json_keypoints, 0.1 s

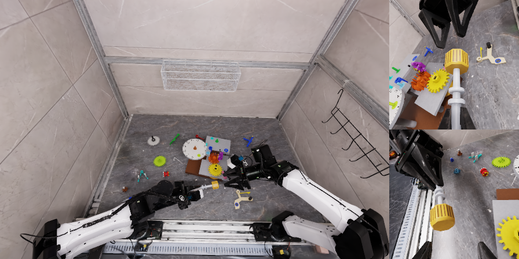R 167 -72 191, -7 88 -47, 97 -6 -25, 50. L 131 54 172, 41 -85 -34, -85 -21 -48, 10. Camera -119 83 849, 65 -1 -76, 1 -100 3
{"right": {"points": [175.9, -176.8, 248.2, 133.8, -69.6, 199.9, 201.0, -73.5, 182.6]}, "left": {"points": [82.3, 155.7, 212.9, 118.1, 50.5, 165.1, 143.8, 57.0, 179.7]}}

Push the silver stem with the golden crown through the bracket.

{"right": {"points": [178.5, -167.3, 244.0, 127.4, -61.7, 201.2, 194.3, -58.9, 184.1]}, "left": {"points": [82.3, 155.7, 212.8, 122.4, 51.6, 167.4, 139.4, 55.9, 177.1]}}
